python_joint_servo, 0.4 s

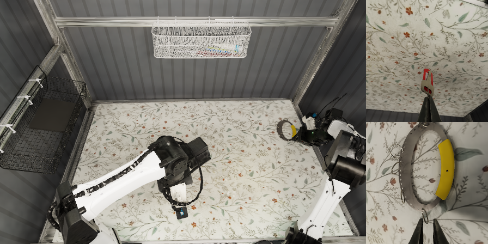R joints -30 127 94 -42 -27 -12, 453 -477 36, 43 27 -86, -16 -92 -37, 14. L joints -58 89 88 -86 -10 110, 173 89 203, 16 5 -99, -22 98 1, 2. Camera -121 56 884, 63 0 -77, -2 -100 -1
right.servo_j([-0.527, 2.210, 1.648, -0.731, -0.463, -0.207])
right.gripper.move(0.014)
left.servo_j([-1.008, 1.553, 1.543, -1.505, -0.167, 1.919])
left.gripper.move(0.002)

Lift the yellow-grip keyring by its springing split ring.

right.servo_j([-0.514, 2.214, 1.629, -0.713, -0.444, -0.195])
left.servo_j([-1.008, 1.553, 1.545, -1.505, -0.167, 1.919])
left.gripper.move(0.000)
